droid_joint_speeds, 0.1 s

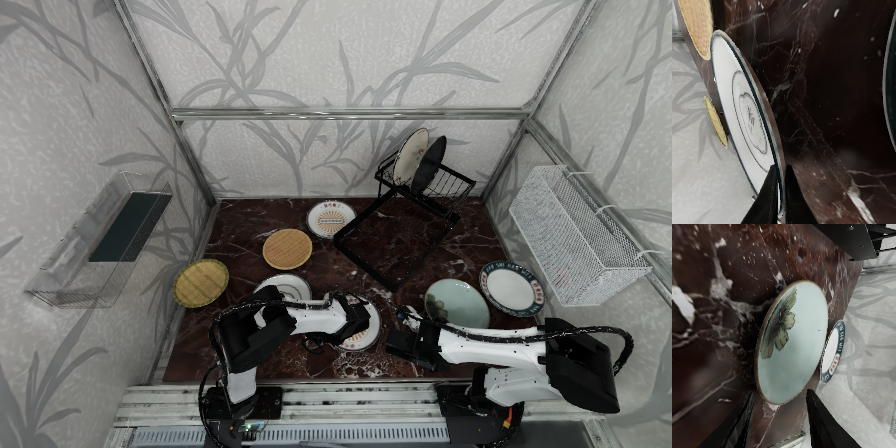R joints 66 78 35 -62 47 25, 169 -231 72, 61 -46 -65, 46 -46 76, 43. L joints -60 106 56 -63 -43 -29, 210 168 43, 46 57 -68, -44 -52 -74, 5. Camera -120 65 883, 64 0 -77, -1 -100 0

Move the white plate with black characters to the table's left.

[0.02, -0.01, 0.01, -0.02, -0.01, 0.03, 0.53, 0.00, 0.00, 0.00, 0.01, 0.00, 0.00, 1.00]
